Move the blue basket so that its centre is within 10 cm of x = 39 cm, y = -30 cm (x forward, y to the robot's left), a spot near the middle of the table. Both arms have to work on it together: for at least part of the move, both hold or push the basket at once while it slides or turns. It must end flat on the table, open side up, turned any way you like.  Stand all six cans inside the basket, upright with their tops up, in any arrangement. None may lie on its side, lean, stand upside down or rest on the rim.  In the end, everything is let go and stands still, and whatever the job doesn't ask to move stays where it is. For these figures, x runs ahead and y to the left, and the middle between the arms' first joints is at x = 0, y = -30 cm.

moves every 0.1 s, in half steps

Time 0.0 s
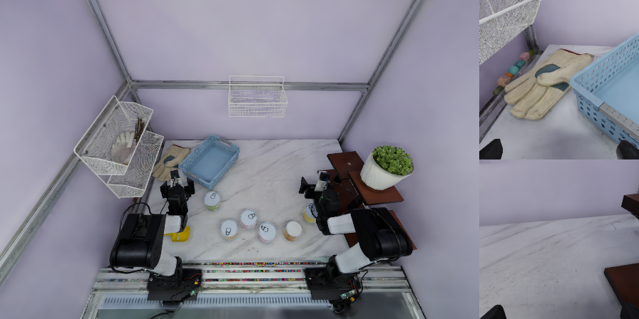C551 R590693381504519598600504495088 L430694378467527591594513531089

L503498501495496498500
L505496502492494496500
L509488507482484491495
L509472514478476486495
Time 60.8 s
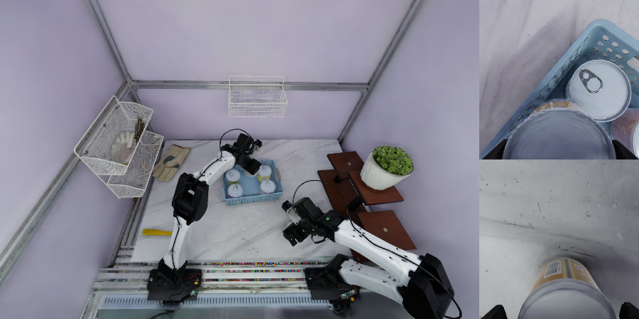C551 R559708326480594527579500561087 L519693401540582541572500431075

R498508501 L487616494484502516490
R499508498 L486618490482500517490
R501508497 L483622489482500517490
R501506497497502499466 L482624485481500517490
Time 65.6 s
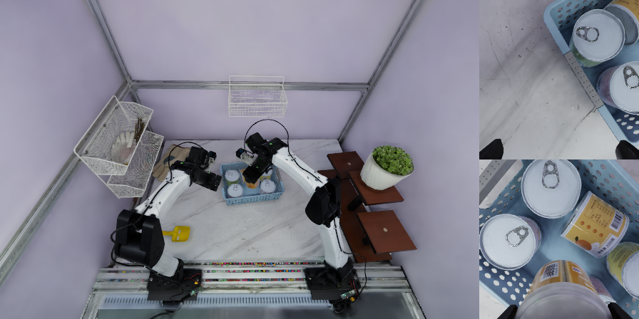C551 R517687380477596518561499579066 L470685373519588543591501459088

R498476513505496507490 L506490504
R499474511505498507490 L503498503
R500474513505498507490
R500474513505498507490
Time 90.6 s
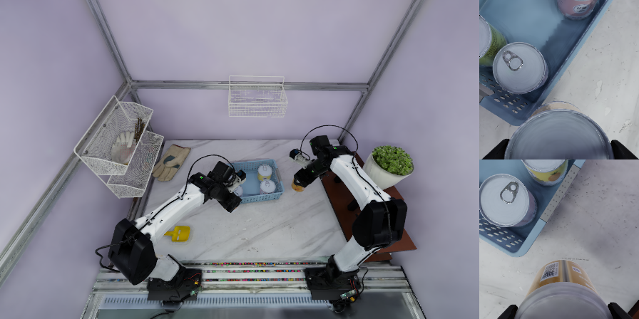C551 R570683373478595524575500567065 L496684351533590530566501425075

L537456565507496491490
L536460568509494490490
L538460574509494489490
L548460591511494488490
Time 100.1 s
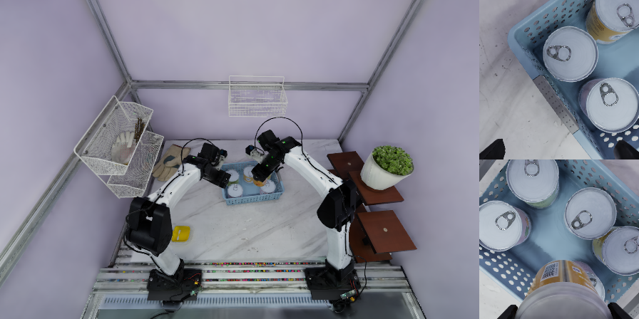C551 R526682380475594521565500576066 L480687377523589539587499452085

R463506502 L463472490512490498500
R473506503499500498490 L472474493512492498500
R480504503 L475476494510494499500
R482504502 L474476492510494499500
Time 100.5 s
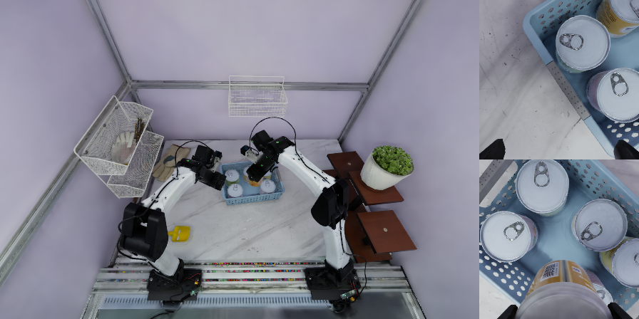C551 R520683380475595520564501577066 L475687374521589541589499455085

R480504503 L477476493510494499500
R479504501 L478476493510496499500
R480504503 L481476494510496499500
R482504502 L481476494510496499500
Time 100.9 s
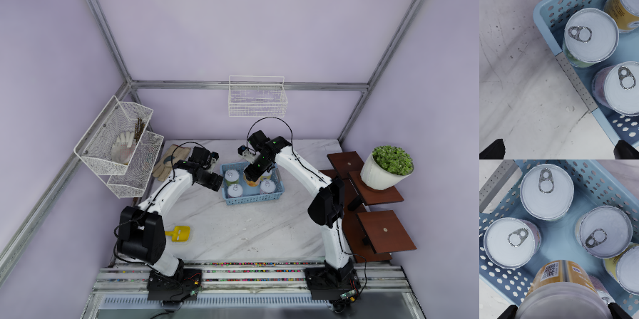C551 R517684380475595520564501577066 L472687373520589541590500457085

R486502503 L486476496510496499500
R492502501 L491476499510498499500
R496500499 L496476501510498499500
L496478501510498499500
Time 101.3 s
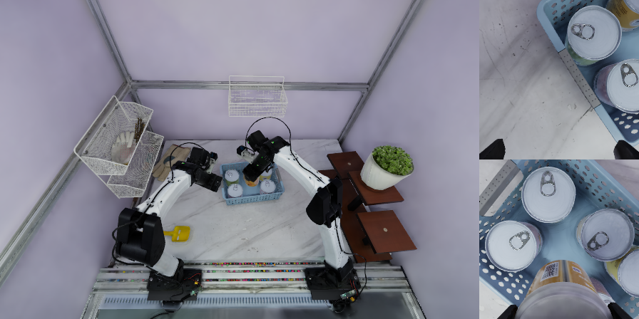C551 R516684381475595520564501577066 L471687372520589541591500457085

L496478501510498499500
R496500499 L496478501510498499500
R496500501 L497478503508498499500
L497486503506498500500
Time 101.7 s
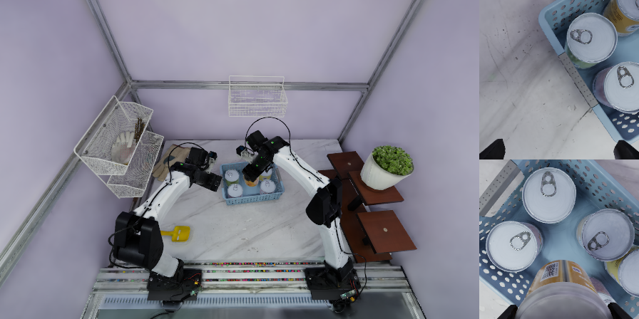C551 R516684380475595520564500577066 L471684372521587545591500457085

L497496503
L497500503
L496502501
L496502501
hold
R496504508500496500490
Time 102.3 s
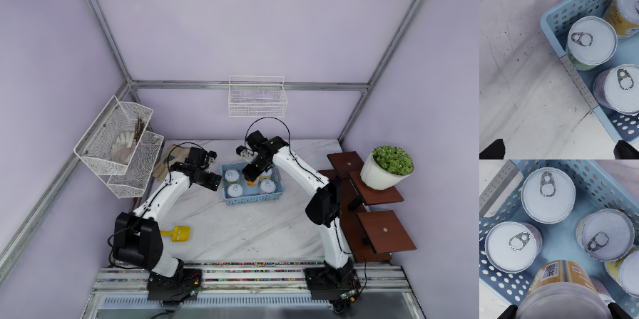C551 R516684381476595521564500577066 L471684373521587545591501458085

R493508515
R493516515500494500490
R497522510500492500490
R501526504500492500490
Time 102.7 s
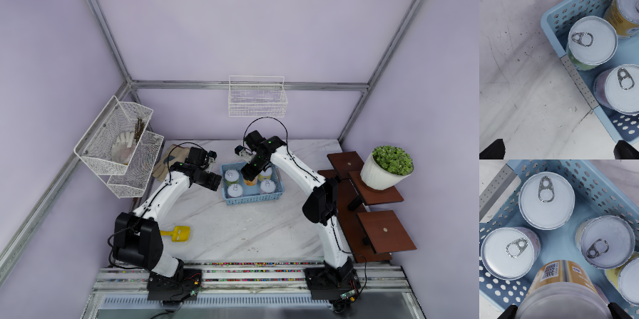C551 R514686383476595520563499577066 L471684373520587545591501458085

R501530502501494502490
R501536502
R499534503
R497532503504496505490
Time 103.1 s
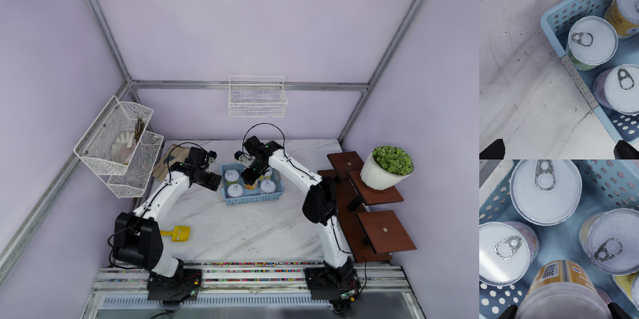C551 R515695382478596517562500578066 L470684373520587545591501458085

R495532504506496506490
R498534501507496508490
R499532498507496508490
R499516496510496509490
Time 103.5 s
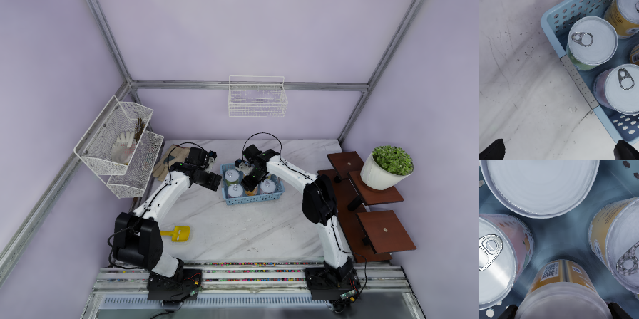C551 R516707380480597514562501578066 L470684373520587545591501458085

R496496499513496513490
R495490504513498513490
R497494503510496509490
R496496501507496508490
